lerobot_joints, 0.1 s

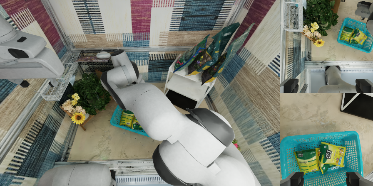R joints -84 -40 111 -94 29 98 93, 466 95 295, -7 -21 -98, -43 -88 22, 57. L joints 2 -46 6 -114 5 69 54, 239 373 623, 0 0 -100, -1 -100 0, 78. Camera -32 55 889, 63 -1 -77, -3 -100 -2
{"right_j1.pos": -84.3, "right_j2.pos": -39.9, "right_j3.pos": 111.2, "right_j4.pos": -94.3, "right_j5.pos": 28.7, "right_j6.pos": 98.4, "right_j7.pos": 92.6, "right_grip.pos": 73, "left_j1.pos": 2.4, "left_j2.pos": -46.0, "left_j3.pos": 6.1, "left_j4.pos": -114.4, "left_j5.pos": 4.9, "left_j6.pos": 68.7, "left_j7.pos": 53.8, "left_grip.pos": 100}

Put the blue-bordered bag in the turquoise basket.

{"right_j1.pos": -77.4, "right_j2.pos": -38.1, "right_j3.pos": 99.2, "right_j4.pos": -98.1, "right_j5.pos": 26.1, "right_j6.pos": 101.6, "right_j7.pos": 94.1, "right_grip.pos": 75, "left_j1.pos": 2.4, "left_j2.pos": -46.0, "left_j3.pos": 6.1, "left_j4.pos": -114.4, "left_j5.pos": 4.9, "left_j6.pos": 68.7, "left_j7.pos": 53.8, "left_grip.pos": 100}
